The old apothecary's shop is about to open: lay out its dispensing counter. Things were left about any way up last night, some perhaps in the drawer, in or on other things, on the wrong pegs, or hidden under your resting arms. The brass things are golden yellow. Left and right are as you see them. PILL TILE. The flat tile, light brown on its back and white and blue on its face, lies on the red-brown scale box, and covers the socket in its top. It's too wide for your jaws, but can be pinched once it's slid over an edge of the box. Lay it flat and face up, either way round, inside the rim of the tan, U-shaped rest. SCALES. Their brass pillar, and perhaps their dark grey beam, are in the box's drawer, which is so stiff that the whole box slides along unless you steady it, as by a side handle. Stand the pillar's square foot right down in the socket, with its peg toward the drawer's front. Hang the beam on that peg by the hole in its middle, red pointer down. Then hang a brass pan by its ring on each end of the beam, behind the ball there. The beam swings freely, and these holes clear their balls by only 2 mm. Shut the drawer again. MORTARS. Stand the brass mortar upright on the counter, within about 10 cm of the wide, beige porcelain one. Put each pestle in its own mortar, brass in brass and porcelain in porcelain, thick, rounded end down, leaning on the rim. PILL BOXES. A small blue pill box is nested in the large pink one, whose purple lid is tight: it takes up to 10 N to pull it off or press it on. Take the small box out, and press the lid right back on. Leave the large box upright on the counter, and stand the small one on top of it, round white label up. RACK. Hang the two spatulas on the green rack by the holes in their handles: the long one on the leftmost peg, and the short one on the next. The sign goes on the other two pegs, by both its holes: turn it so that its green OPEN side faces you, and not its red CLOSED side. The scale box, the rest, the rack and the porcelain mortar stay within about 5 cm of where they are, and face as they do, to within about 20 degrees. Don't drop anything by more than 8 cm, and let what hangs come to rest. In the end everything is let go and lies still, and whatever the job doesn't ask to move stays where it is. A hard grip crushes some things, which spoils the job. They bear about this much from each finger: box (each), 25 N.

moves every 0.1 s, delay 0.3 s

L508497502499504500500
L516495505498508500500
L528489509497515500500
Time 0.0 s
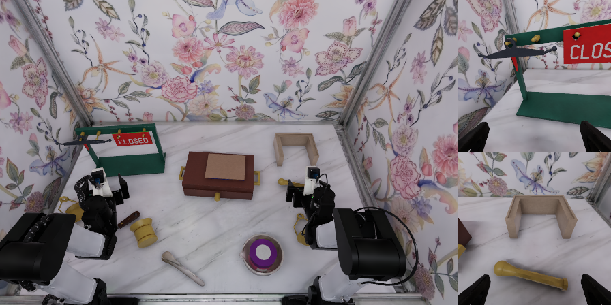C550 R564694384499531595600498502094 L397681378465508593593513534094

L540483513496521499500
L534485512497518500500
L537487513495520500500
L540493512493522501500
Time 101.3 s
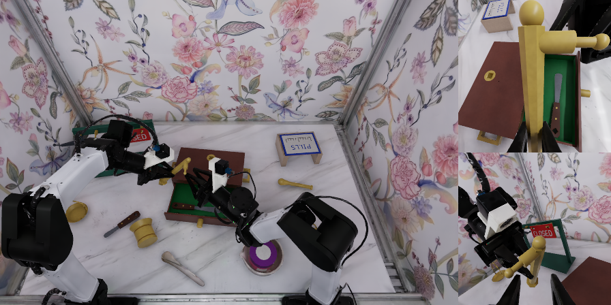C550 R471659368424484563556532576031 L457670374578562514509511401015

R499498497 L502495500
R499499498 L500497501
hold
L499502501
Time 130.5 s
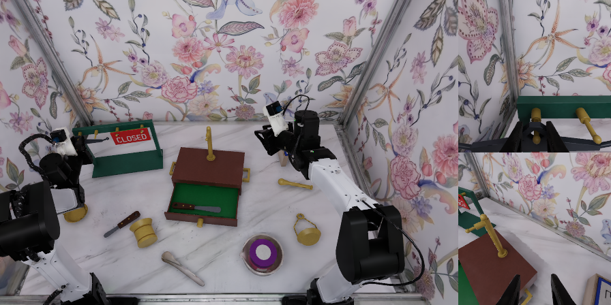C550 R524651403442536573578499562032 L372665408483500599599498517024

L502497500
L502497500
L501498500
L501498500
hold
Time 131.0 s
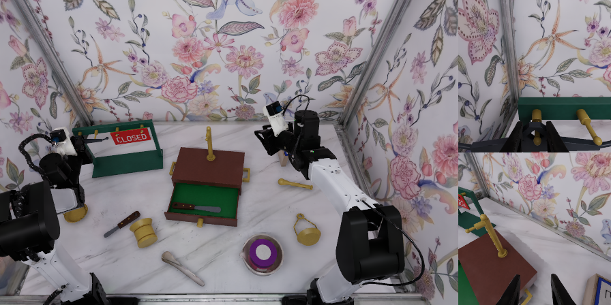C550 R524651403442536573578499562032 L372664408483499599598498517024

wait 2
L501498500
L501497500
L501496499
L501497498
L502497496
L502497495
L502497494
L503498492
L503498491
L503499490
L503500488
L503500488
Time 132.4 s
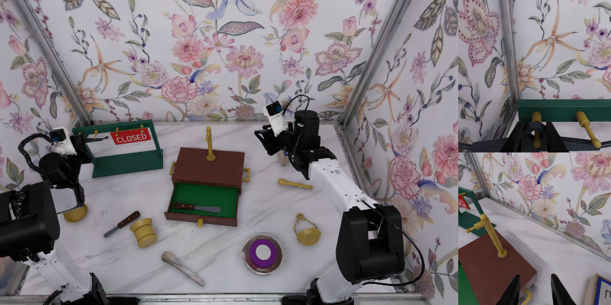C550 R524651403442536573578499562032 L372663408483499599599498517024

L502500486
L502501486
L501500488
L501500490
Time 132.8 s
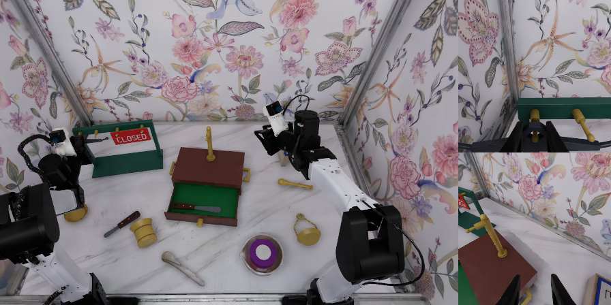C550 R524651403442536573578499562032 L373663407483499599599498517024

L501501492
L501501492
L501501492
L501501493
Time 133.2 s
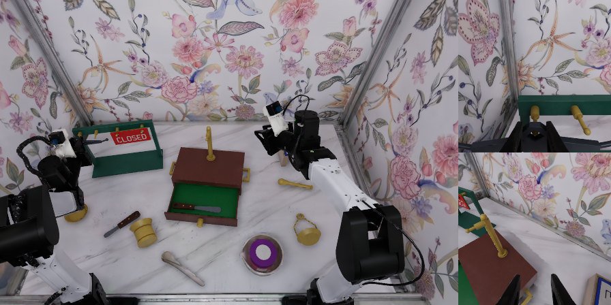C550 R524651403442536573578499562032 L373663405483499599599498517024

L500500494
L500500497
hold
L501502500
hold
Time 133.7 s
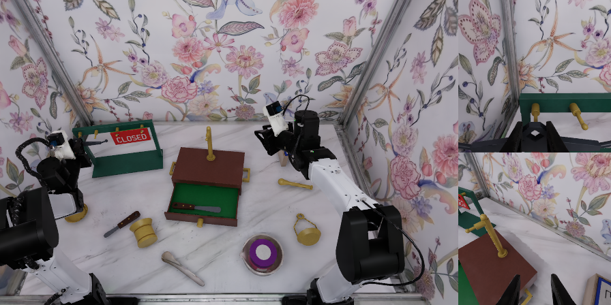C550 R524651403442536573578499562032 L373663403483498599599498517024

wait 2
L503501490
L505501480
L518499478
L529494482501502501490
L529493489
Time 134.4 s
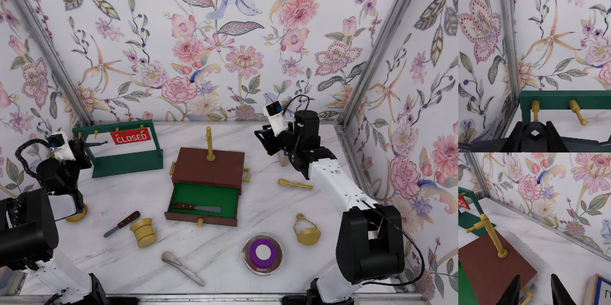C550 R524651403442536573578499562032 L373663403483499599599498517024

L535496495500502500490
L535499498499501500490
L539501499499501500490
L527504499
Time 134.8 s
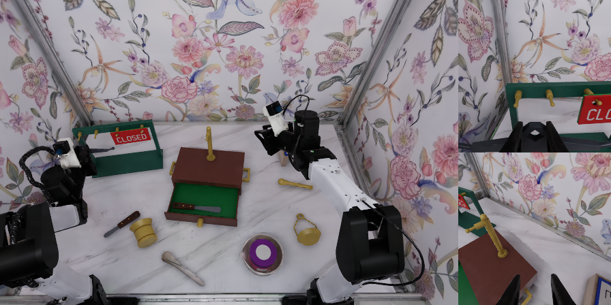C550 R524651403442536573578499562032 L381662396487499599599498513024

L526506499497498500490
L528505499497498500490
L536504499496499500490
L527506500496499500490
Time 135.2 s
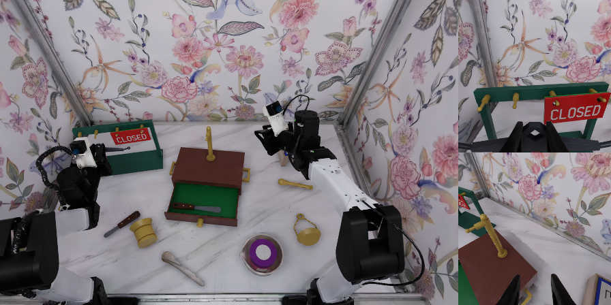C550 R524651403442536573578499562032 L396660395493496600600498507024

L525508499495498500490
L527510499495497501490
L536509499495498501490
L528509499495499501490
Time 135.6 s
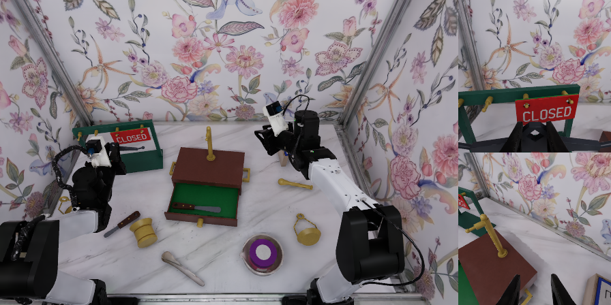C550 R524651403442536573578499562032 L408658394496495600600497504024

L524508500495498501490
L526505501496497501490
L535503501497498501490
L530501502497499502490
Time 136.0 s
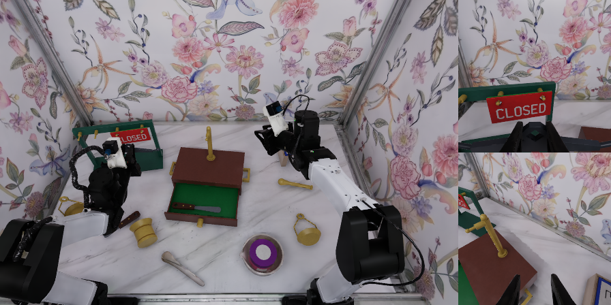C550 R524651403442536573578499562032 L420658394500496600600497500024

L527500505497498502490
L529503506497498502490
L538504505496499502490
L531508505496499503490
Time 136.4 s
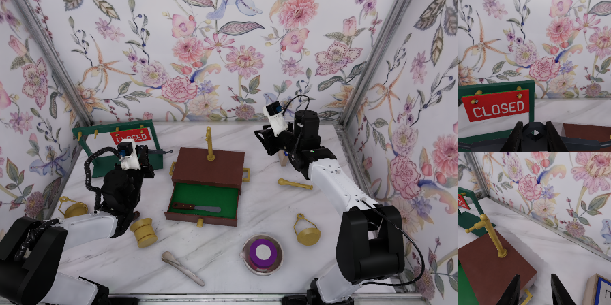C550 R524651403442536573578499562032 L432658392503497600600497497024

L530507506496498503490
L532508506496498503490
L540506506496499503490
L533507504496499503490
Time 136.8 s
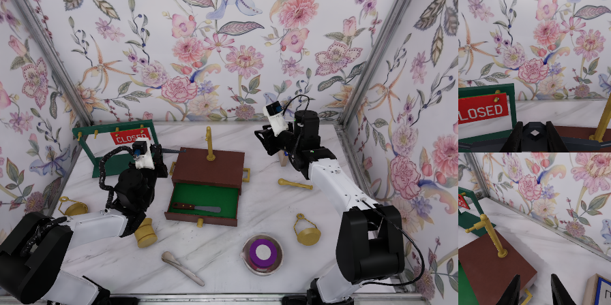C550 R524651403442536573578499562032 L442656391506496600600496494024

L531508505495499504490
L532509505495498504490
L540509505495499504490
L534511504495500504490
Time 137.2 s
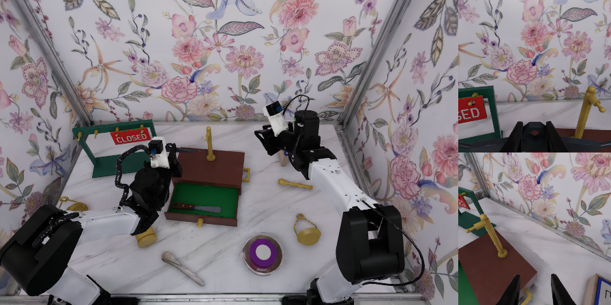C550 R524651403442536573578499562032 L455655391509496600600495491024

L534512504495500505490
L533512504495499505490
L536511505496499505490
L532512503496500505490
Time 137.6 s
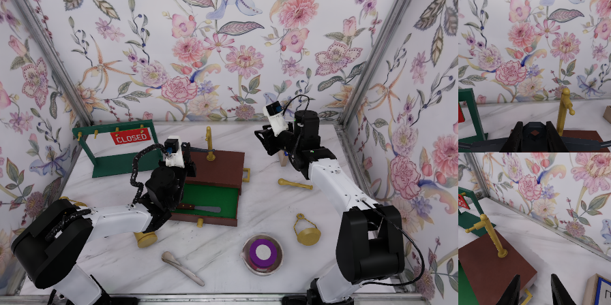C550 R524651403442536573578499562032 L465654391511496599599495489024

L524514508496499505490
L518516513496498505490
L516516514496498505490
L513517514496499505490
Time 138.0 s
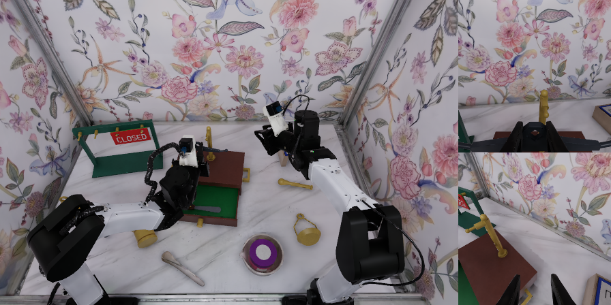C550 R524651403442536573578499562032 L476653391513496599599495486024

L510516513496499505490
L508516513496499505490
L507515511496499505490
L506515511496499505490
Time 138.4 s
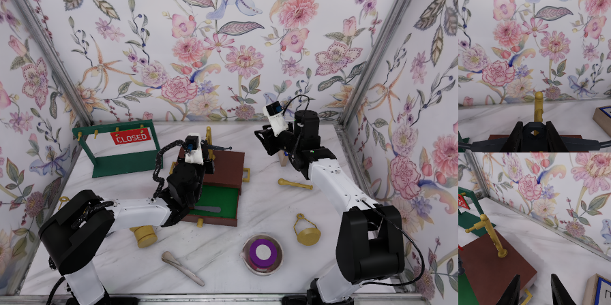C550 R524651403442536573578499562032 L479654394512496599599495488024

L506516512496499505490
L505516513496499505490
L505516514496500505490
L505515511496500505490
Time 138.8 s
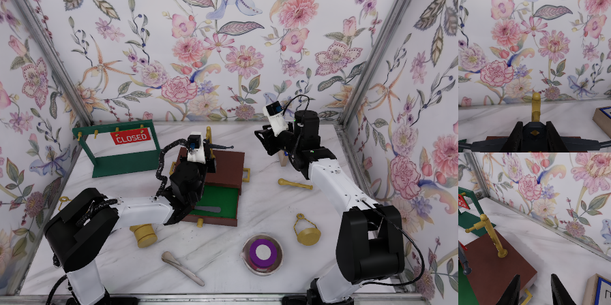C550 R524651403442536573578499562032 L480655395512496599599495488024

L505514509496500505490
L506514507496500505490
L506515507496500505490
L506514507496500505490
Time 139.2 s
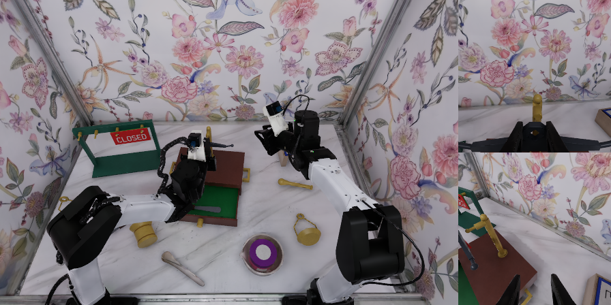C550 R524651403442536573578499562032 L480655397512496599599495488024

L506515507496500505490
L504513505496500504490
L502509503498500503490
L500503501
hold
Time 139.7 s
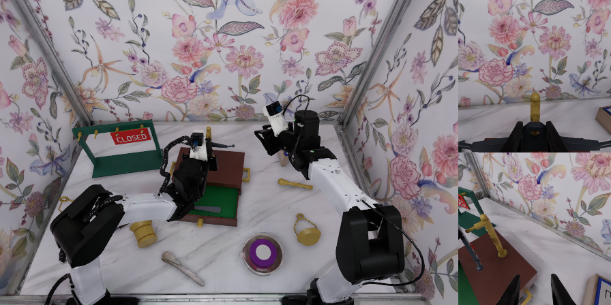C550 R524651403442536573578499562032 L481657398512499599599497488024

hold
L499498500
L499498501
L499496502
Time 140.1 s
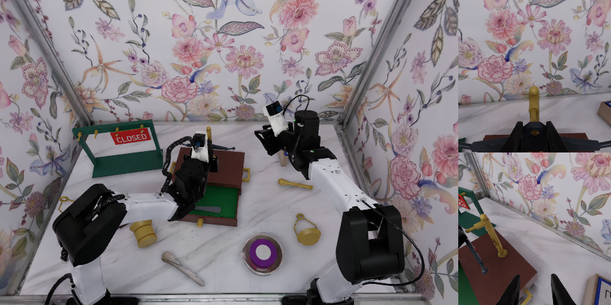C550 R524651403442536573578499562032 L482659399512501599599499488024

L499495503
L499496503500501499490
L500498503
L501500503
L502499504
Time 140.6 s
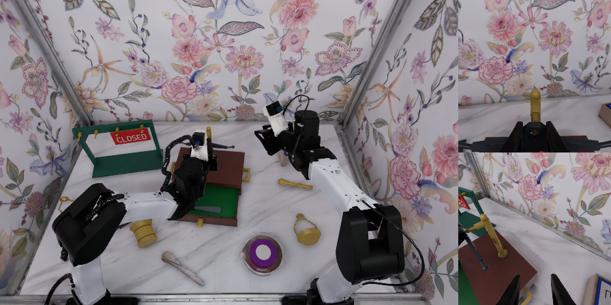C550 R524651403442536573578499562032 L481658399512500599599499488024

L502500504
L501502505
L501503505
L501504505
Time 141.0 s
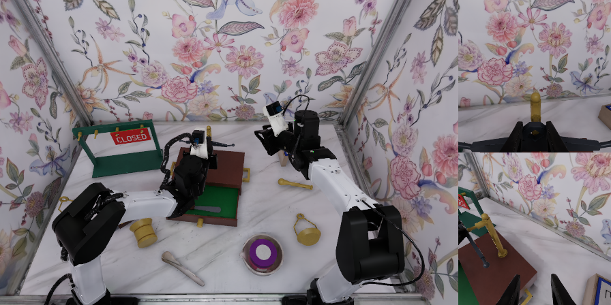C550 R524651403442536573578499562032 L481657401512500599599499488024

L501503505
L501504506
L501505507
L500504505
